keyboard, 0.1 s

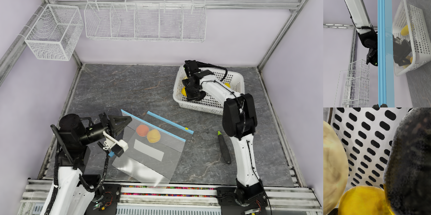R 149 799 599, -7 91 40, 24 40 -88, 73. L -124 579 308, 88 8 47, -4 99 -9, 3. Camera 845, 0 85 53, 100 0 0

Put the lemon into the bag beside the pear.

R> f3 w1 x1 L> x3
